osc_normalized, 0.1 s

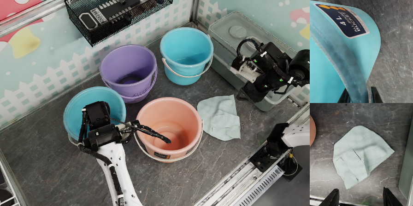R 200 -263 225, 40 8 -91, 17 -98 -1, 50. L 375 206 170, 42 -8 -90, -88 19 -43, 19. Camera 7 286 962, 41 -32 -86, -62 -79 0

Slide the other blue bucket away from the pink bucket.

[0.000, 0.000, 0.000, 0.000, 0.000, 0.000, -0.09, 0.000, 0.000, 0.000, 0.000, 0.000, 0.000, 0.86]
